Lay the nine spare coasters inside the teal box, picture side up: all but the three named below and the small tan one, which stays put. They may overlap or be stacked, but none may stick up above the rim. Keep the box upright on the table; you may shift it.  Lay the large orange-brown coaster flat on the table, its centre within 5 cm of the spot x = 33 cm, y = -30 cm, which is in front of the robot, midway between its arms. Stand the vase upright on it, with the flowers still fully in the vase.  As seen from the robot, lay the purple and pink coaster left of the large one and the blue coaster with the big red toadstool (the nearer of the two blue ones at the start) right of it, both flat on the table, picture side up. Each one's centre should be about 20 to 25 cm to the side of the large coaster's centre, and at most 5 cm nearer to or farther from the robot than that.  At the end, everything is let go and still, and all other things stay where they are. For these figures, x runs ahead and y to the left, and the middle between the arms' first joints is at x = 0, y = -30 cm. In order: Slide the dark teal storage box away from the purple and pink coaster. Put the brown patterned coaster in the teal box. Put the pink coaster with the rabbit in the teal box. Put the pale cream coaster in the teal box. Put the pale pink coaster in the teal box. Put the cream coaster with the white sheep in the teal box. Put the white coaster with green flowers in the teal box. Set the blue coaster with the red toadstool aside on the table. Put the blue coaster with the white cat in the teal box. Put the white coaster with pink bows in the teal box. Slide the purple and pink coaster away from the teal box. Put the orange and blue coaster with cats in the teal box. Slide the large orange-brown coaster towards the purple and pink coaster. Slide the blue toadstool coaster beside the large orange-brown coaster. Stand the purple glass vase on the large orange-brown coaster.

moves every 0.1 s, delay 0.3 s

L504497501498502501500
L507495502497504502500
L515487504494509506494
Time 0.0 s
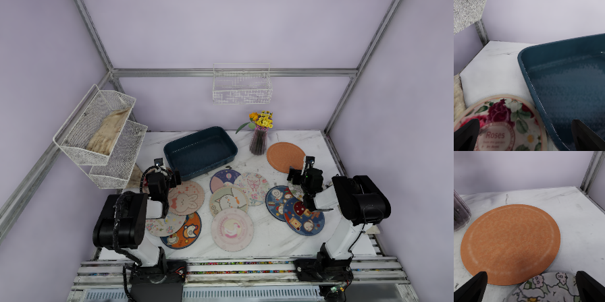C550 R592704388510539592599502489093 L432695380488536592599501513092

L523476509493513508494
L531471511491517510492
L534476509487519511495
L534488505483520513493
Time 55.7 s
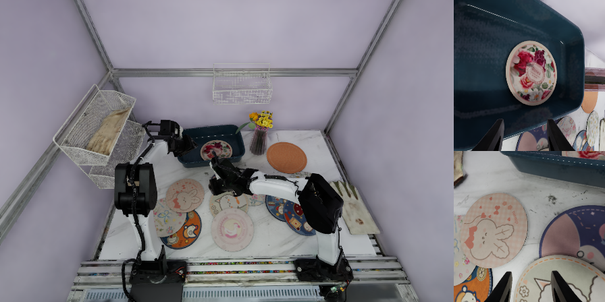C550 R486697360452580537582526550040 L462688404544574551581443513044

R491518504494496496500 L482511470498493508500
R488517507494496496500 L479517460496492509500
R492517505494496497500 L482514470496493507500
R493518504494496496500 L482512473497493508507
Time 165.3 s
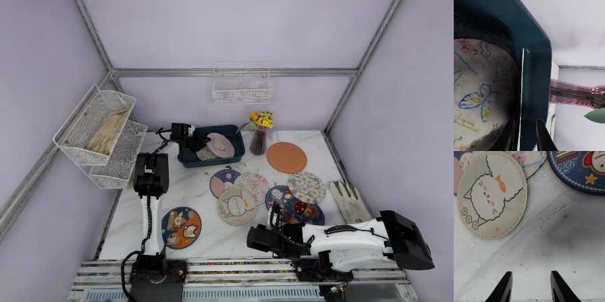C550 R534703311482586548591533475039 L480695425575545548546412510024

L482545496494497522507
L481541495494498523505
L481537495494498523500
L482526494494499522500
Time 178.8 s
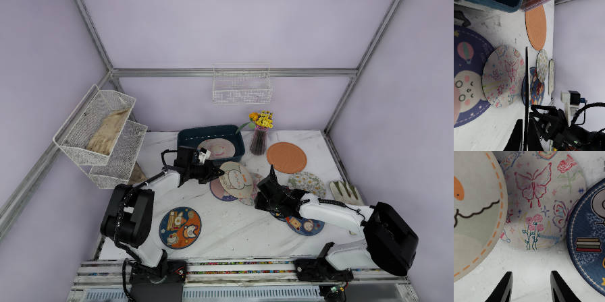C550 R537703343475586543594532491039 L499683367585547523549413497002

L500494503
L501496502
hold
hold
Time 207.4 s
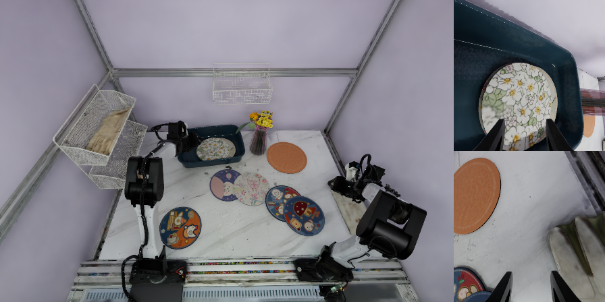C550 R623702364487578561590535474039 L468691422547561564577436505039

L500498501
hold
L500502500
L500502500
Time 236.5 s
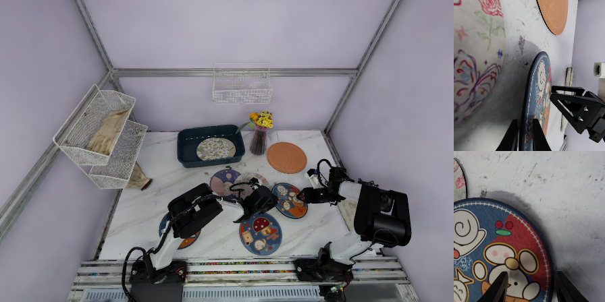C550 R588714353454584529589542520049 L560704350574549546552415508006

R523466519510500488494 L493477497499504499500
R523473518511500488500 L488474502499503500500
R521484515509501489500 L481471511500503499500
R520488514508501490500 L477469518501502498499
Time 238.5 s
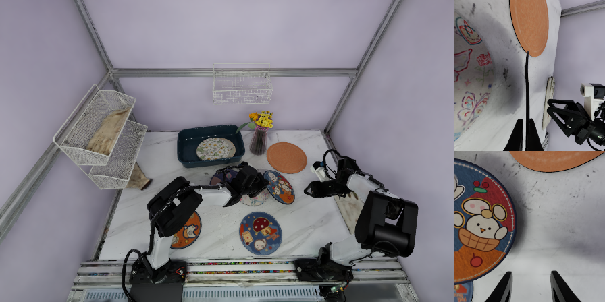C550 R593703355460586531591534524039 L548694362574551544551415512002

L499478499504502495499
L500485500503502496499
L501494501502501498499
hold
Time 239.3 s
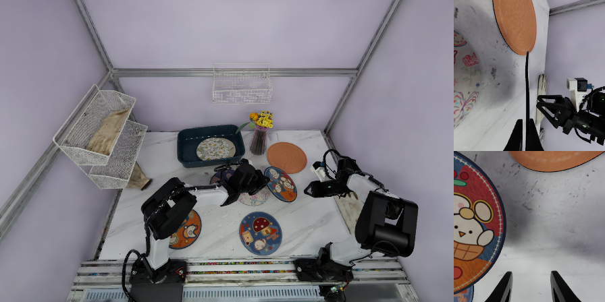C550 R593703355460586531591534523039 L547687361578545543547412507002

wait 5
L495499505
L489497511
L479493520
L472489526500499500499
L471485525
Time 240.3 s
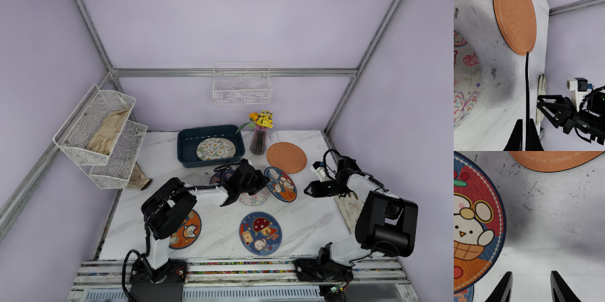C550 R593703355460586531591535523039 L547687362578545544547412507002

L472480523
L474477523501502499499
L474475525
L484477516
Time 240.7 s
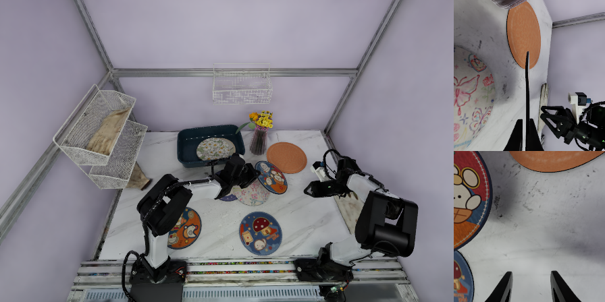C550 R593703355459586531591535523039 L537687371576546546548413510002

L483479516
L481480517500503499499
L476478523
L481481519
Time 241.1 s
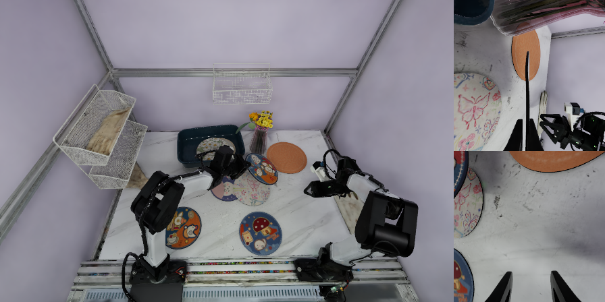C550 R593703355459586531591535523039 L527684380575546547548413510002

L481485518501502500499
L481490517
L476490522499502500499
L481493518
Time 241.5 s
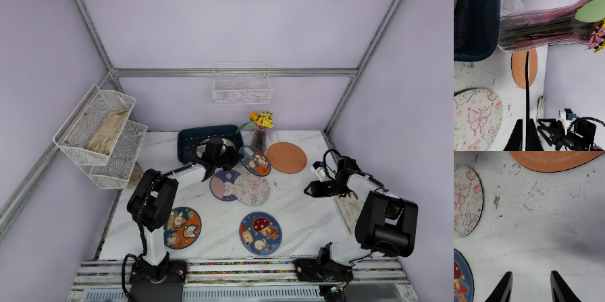C550 R593703355459586531591535523039 L519679389575545549546412510002

L480500520
L480506519496503501499
L476506525496503501499
L481505518496502501499
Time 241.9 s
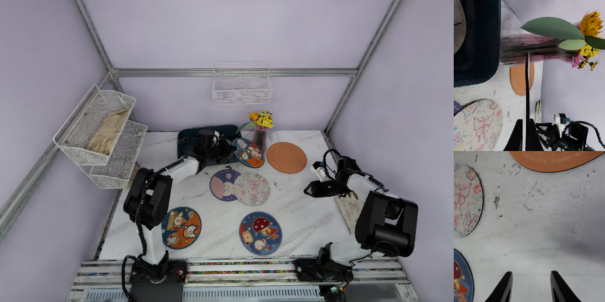C550 R593703355459586531591535523039 L511674396574543551545411508002

L480504519497502501499
L481505519496503501499
L477505525497503500499
L481507518496502500499
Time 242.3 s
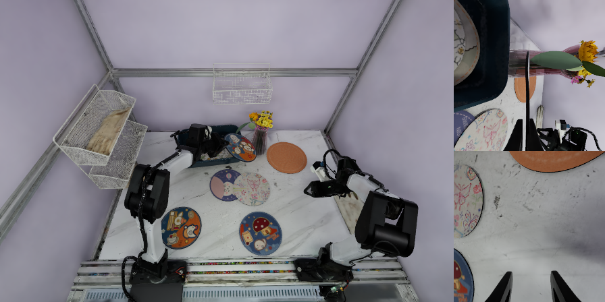C550 R593703355459586531591535523039 L503674404574544552546412509002

L478509518496502500499
L479508518496503500499
L476507525497503500499
L481507518496502500499
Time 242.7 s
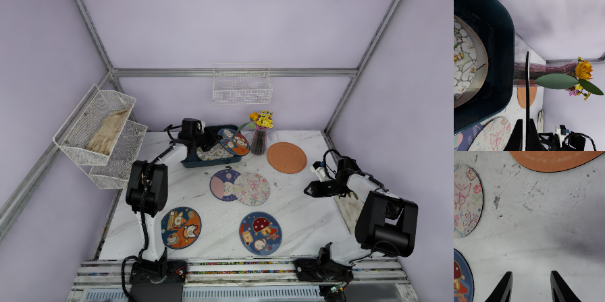C550 R593703355459586531591535523039 L495673411573544552546412510002

L480511517496502500499
L480514517495502500499
L480515520496502499499
L480528517496502499499
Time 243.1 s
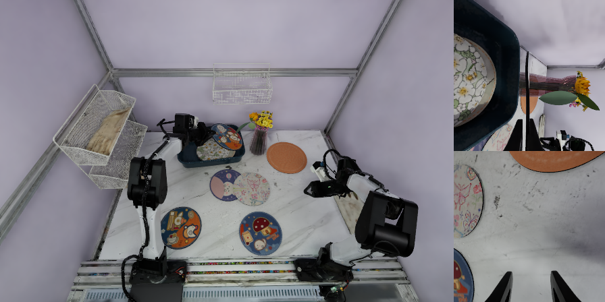C550 R593703355459586531591535523039 L487673419573544553546412509002

L484539512495502499499
L494548505495503499499
L501550502497503499499
L504542500499503499514
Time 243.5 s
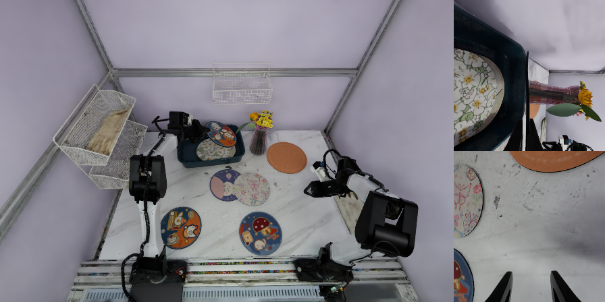C550 R593703355459586531591535523039 L480678426572544553546412511002

L504537499
L503529499500503500506
L502525498
L501522497498502502513
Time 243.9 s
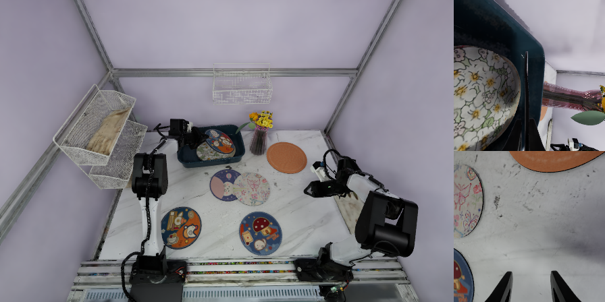C550 R593703355459586531591535523039 L479690426573546551546412512014

L500522496497502504515
L497529494495501508519
L493535493493501512511
L490542492491500516512
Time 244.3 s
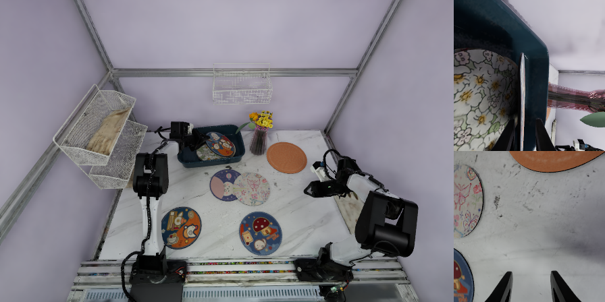C550 R593703355459586531591535523039 L479692427573545552547413510022

L487547492490500520507
L486543492490500521507
L484539491490500521500
L483529490491500519500
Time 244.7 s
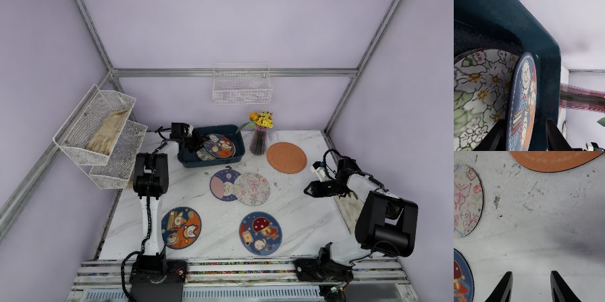C550 R593703355459586531591535523039 L477697426568553551556418511041

L484522490491500518500
L487507489492501515500
L490493488492501512500
L494476484493501506494
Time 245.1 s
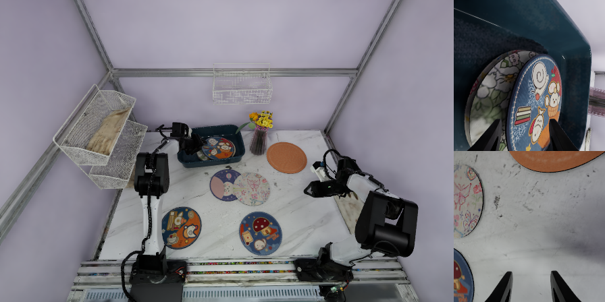C550 R593703355459586531591535523039 L471704425554568549572432515046

L497460481495501501494
L499455481497500498495
L502452484499500496500
L503463489500501496500
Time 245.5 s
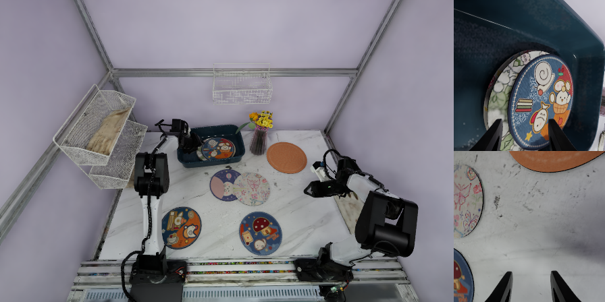C550 R593703355459586531591535523039 L468702423549575545577439518041

L503478491498501497500
L502490492497500497500
L501493493497500498500
L501492494497500498500
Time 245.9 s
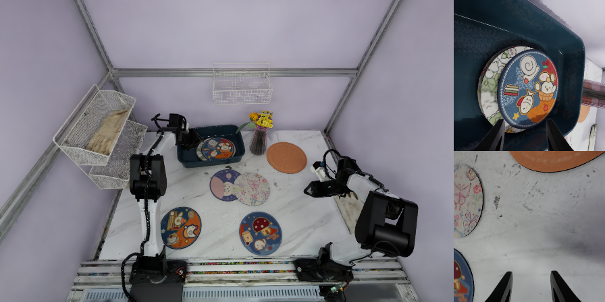C550 R593703355459586531591535523039 L469691420551573546576437515039

L501492494497500498500
L500491496
L500491498
L499492499
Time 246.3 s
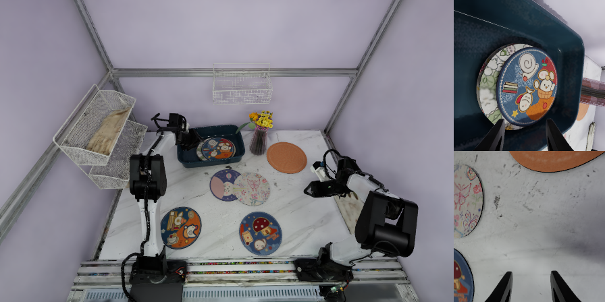C550 R593703355459586531591535523039 L469692419551573545576437516039

L500495500
L500496501
hold
hold
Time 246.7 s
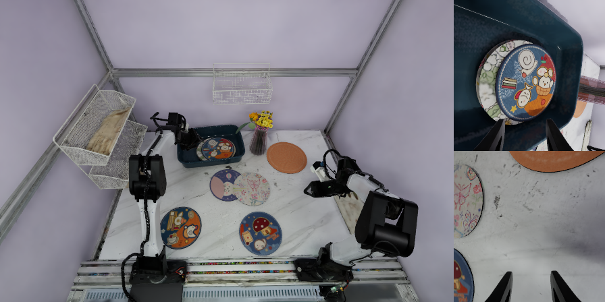C550 R593703355459586531591535523039 L469690418552573544575436518039

hold
hold
R494500503500497500500 L506501493499498501500
R489500507500495500500 L512501485498496502500
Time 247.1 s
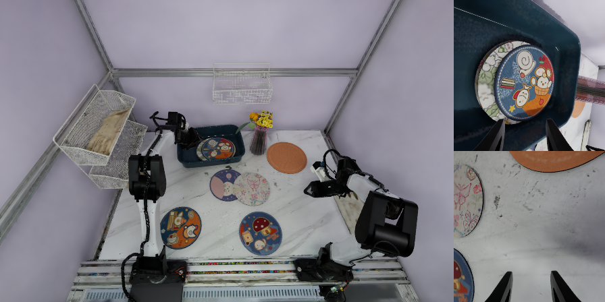C550 R593703355459586531591535523039 L469689419552573544575436517039

R482500512500492500500 L520501474497494503500
R477502515500490500500 L526502468496493504500
R475505515499490500500 L530504468496492505500
R475506515498490500500 L528507469496491505500
R475505517499490500500 L525511469495489506500
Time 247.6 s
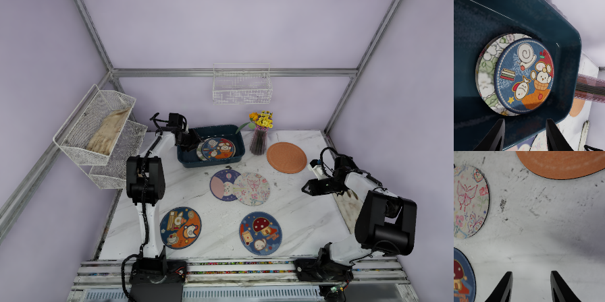C550 R589702357458586530590534529039 L472688413550574544574437522039

R476504518499490500500 L522513469495488506500
R476505516499490500500 L522514468495488506500
R476506516498490500500 L522514468495488506500
R475506514498490500500 L521515468495487507500
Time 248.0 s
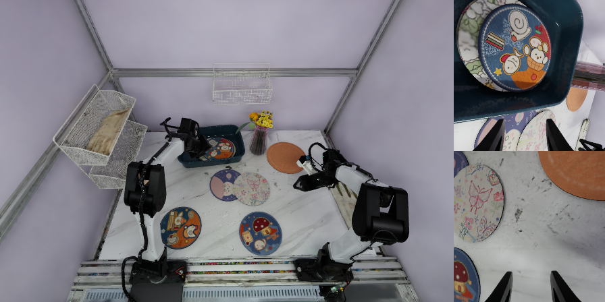C550 R580702363454586524585534540039 L483686400544579543575441530039

R474507514498489500500 L521516468495487507500
R474507513498488500500 L520518467495487507500
R475507513498488500500 L518519467495487507500
R474507513498488500500 L518521467494487507500
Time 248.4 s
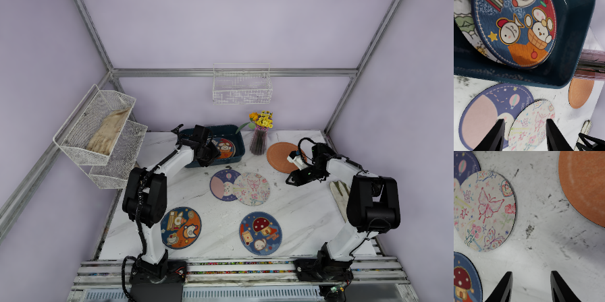C550 R572701369452586519581534549039 L493687389538582542575446538039

R474507512498487500500 L517522466494487507500
R474508512498487500500 L516523465494487508500
R474509511498487500500 L514526463493487509500
R474509510497487500500 L514526462493487509500
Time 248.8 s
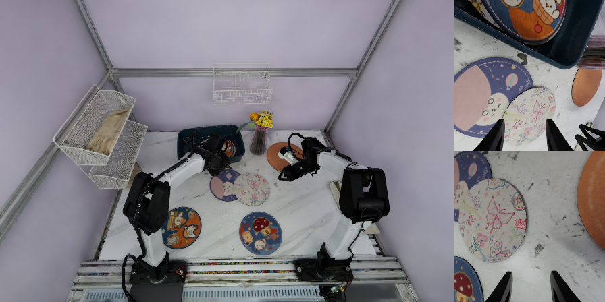C550 R564701375451586514575534557039 L503689378532585542573449546039

R474509510497487500500 L512527463493486509500
R473509510497487500500 L511531462493486510500
R474511509497487500500 L509534464493487510500
R477511507497488500500 L507535467493488511500
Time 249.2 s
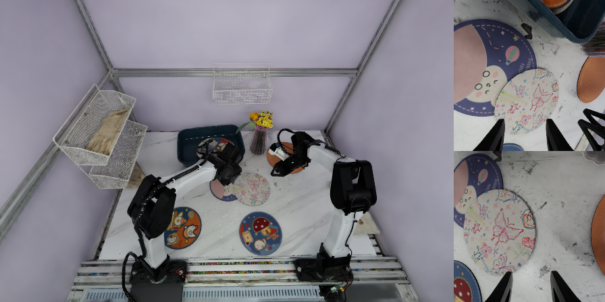C550 R557701379449586509568533565039 L511691369528587540571453553039

R483512503497490500500 L501535476493490511500
R488516500496492500500 L497539482494491511500
R491519498496493500500 L496537488496492510500
R491521499497494500500 L496534490497494509500
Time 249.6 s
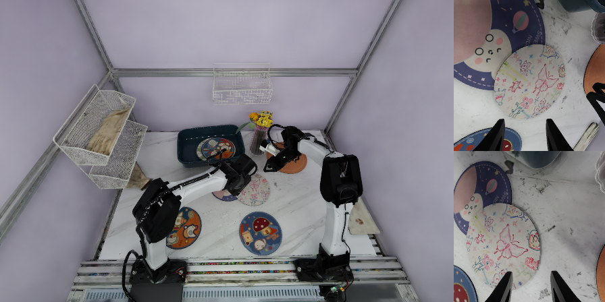C550 R549701385449586505561533572039 L518694358523590538567457561039

R491521498497495500500 L497533490498496509500
R492518499498495500500 L496533491498497509500
R493515500498496500500 L494531493498497509500
R495516500499497500500 L492532494498498509500
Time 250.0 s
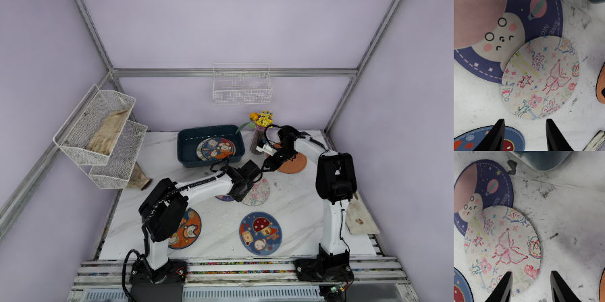C550 R546704386449586501557534575039 L520699354519591536564461566039

R496518499498497500500 L491533495499498509500
R497521498498497500500 L491534495499499509500
R497523497498497500500 L490536494498499509500
R497521497498497500500 L490534494498499509500
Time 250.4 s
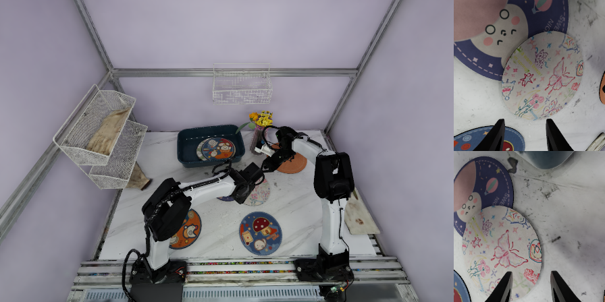C550 R546705386449586500557534575039 L521701354518591536562461568039

R497519496498497500500 L490530494498499509500
R497518495497498500500 L489528494498500509500
R497518495497498500500 L489527494498500509500
R498518494497498500500 L489527494498500509500
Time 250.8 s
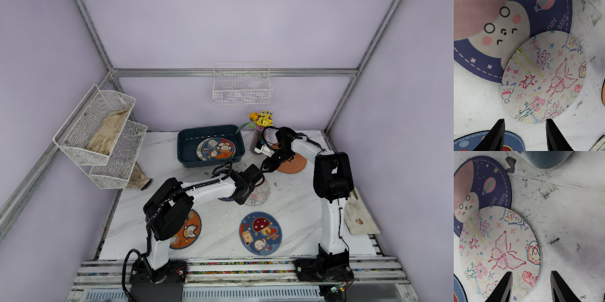C550 R546706387449586500556533576039 L522703354518591536562461568039

R498519494497498500500 L489527493498500510500
R498517494497498500500 L490524494498500509500
R498510496 L493515496499500506500
R499503499 L495505498
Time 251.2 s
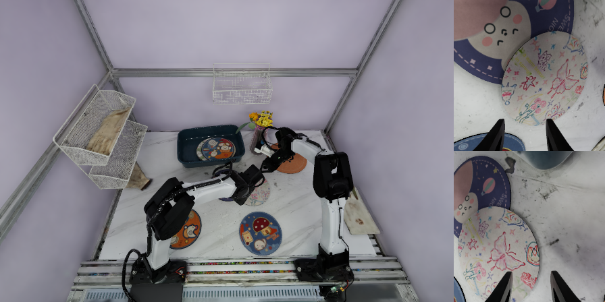C550 R545707386448586500556534576039 L521705354516592536563462568039

R499498501 L497499500
R500498501
R501498500
hold
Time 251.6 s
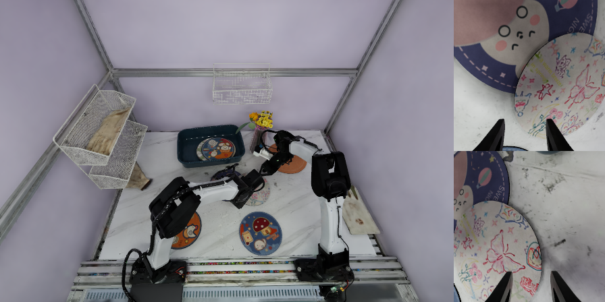C550 R545711385449586497555536576039 L519710352511593535565467569039

hold
hold
L501498500
L501498500
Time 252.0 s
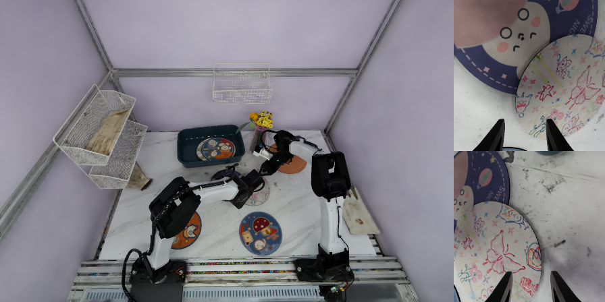C550 R545711385448586497555535576039 L519710352510593535565467569039

L501498500
L501498500
R501503500 L503503501
R502508500 L504508501
R502513500 L505513502
R502516501 L506519502
R501515502 L505522501
R500516502 L503523500
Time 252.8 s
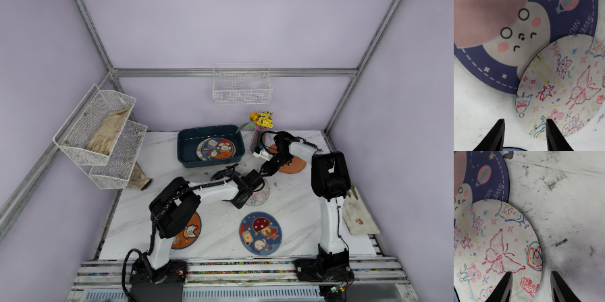C550 R545713384449586496555536576039 L519710352510593535565467568039

R500516503 L502520500
R500517502 L502517501
R499515501 L502515501
R499513500 L502513501
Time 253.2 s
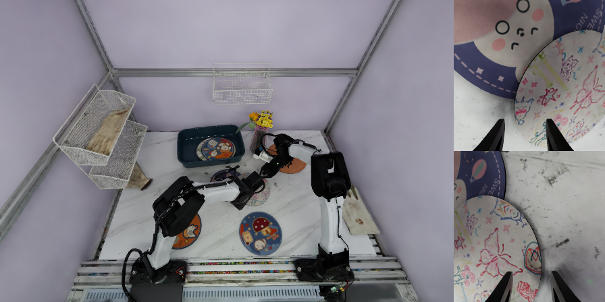C550 R545715384448586498554535576039 L520714353510593535565467568039

R498512497 L504511504
R497512493 L506509506
R495511490 L508507509
R494510487497500497500 L510505512
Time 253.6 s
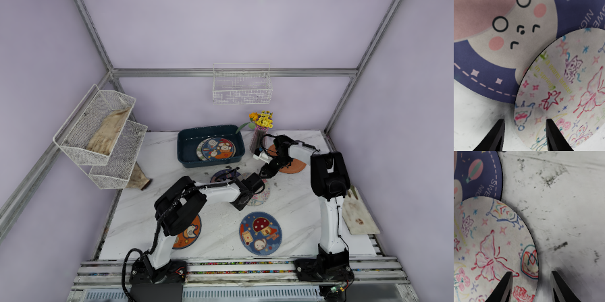C550 R545716385447585499554535577039 L520716353511593535565467568039

R492509486497500497500 L509504511
R491508484496500497500 L508503510
R493507484496501497500 L507503509
R494507484495501497500 L508502510
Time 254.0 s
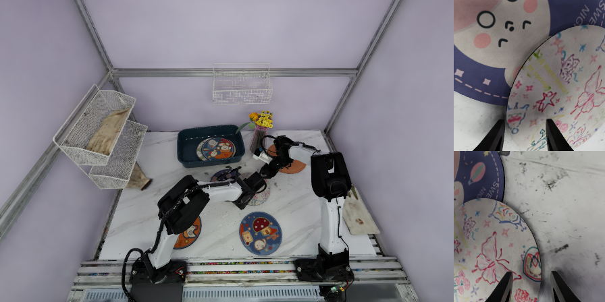C550 R543716384446584501553533578039 L523716355511593536565466568039

R494507483494501497500 L508501510
R494506483494501497500 L509501510
R494506483494500497500 L509498510501501497500
R494507483493500497500 L509496510502501497500
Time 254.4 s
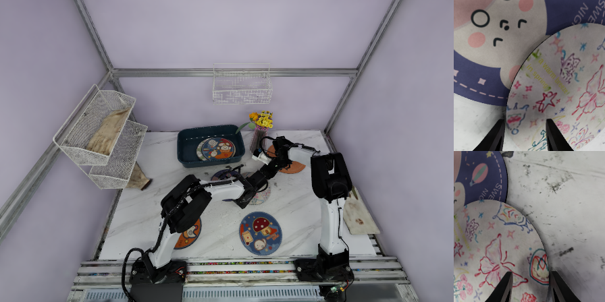C550 R543717384447585503554531578039 L523717355508594534566469569039

R494507483493500498500 L509493510502501496500
R495507484493500498500 L509490511503500495500
R496506484492500499500 L509487511508500491500
R496505484491500500500 L509483510513500486500
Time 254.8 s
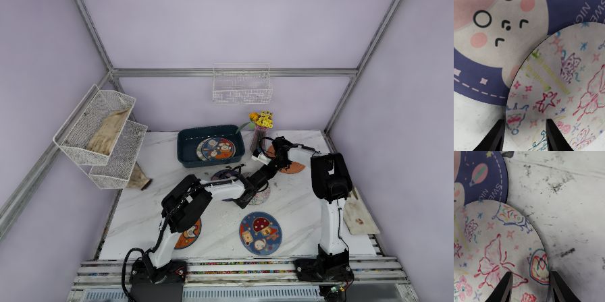C550 R542717384447585503554531578039 L522717355507594533566471569039

R496504484490500501507 L509480510518500481500
R497504485489499502507 L510478512522500479500
R500504489490500502508 L513477516524500477494
R501504493490500503500 L516475518525500477494
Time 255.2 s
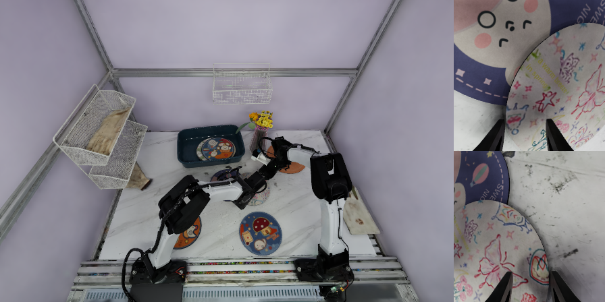C550 R541716382447585501554533578042 L521716354513592537564464567039

R501504495492500503500 L520475521525500477493
R501505496493500503500 L523475525525499477495
R501505496494500503500 L525475528524499476493
R500505496494500503500 L527475529524500476495
